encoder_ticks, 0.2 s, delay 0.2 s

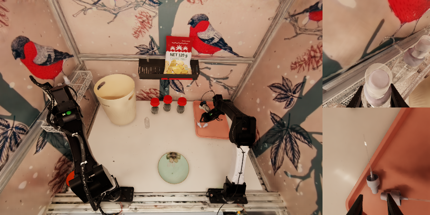R joints -1 129 104 -55 -22 -26, 472 -247 67, 16 37 -92, 48 -84 -25, 34. L joints 33 75 86 -36 -18 -10, 302 556 400, 54 74 -41, 81 -59 0, 34. Camera -153 78 916, 66 -1 -75, 1 -100 3
2042,3511,3234,1421,1801,1752,34,2420,2903,3030,1636,1839,1936,34

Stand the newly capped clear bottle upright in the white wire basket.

2034,3528,3253,1406,1747,1677,33,2422,2889,2968,1705,1820,1941,14
